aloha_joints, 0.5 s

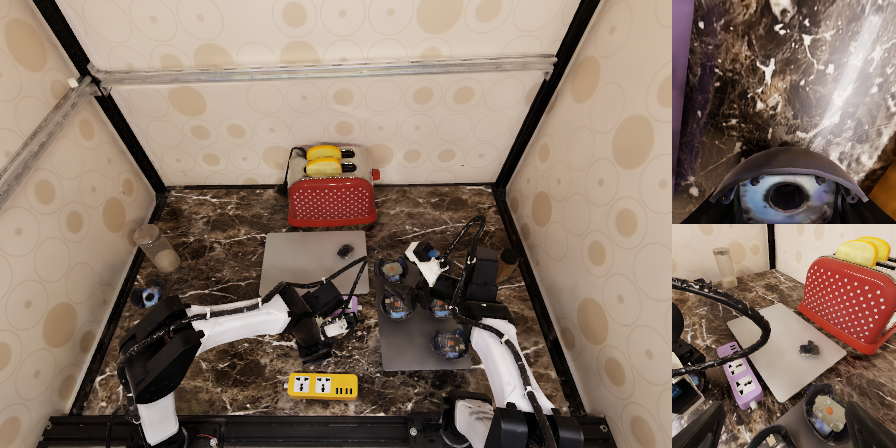R joints -9 61 32 -7 -57 -30, 293 -212 189, 59 75 -31, 78 -62 0, 86. L joints -59 110 71 -43 3 18, 195 -7 19, 2 -13 -99, -97 -26 1, 72. Camera -110 -72 903, 61 0 -79, -4 -100 -3
[-1.035, 1.923, 1.235, -0.754, 0.046, 0.310, 0.77, -0.154, 1.058, 0.560, -0.117, -0.986, -0.529, 0.93]

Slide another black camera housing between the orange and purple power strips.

[-1.040, 1.948, 1.278, -0.744, 0.054, 0.303, 0.72, -0.154, 1.058, 0.560, -0.117, -0.986, -0.529, 0.94]
